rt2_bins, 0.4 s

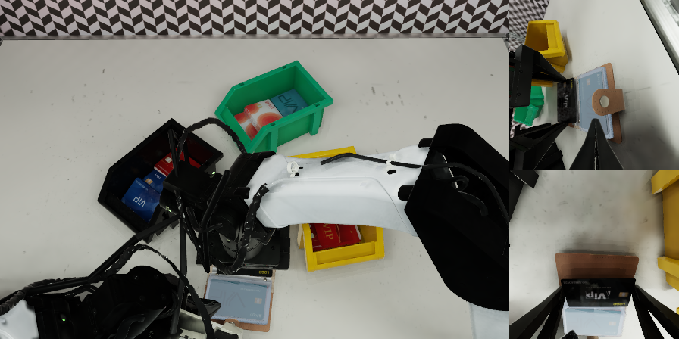R 211 13 27, 23 -2 -97, -6 -100 0, 85. L 129 62 23, 42 -64 -64, -74 17 -65, 0. Camera -122 -3 715, 58 0 -81, 0 -100 0

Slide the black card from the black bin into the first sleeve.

0 125 130 127 128 128 130 43 128 128 128 128 128 128 255
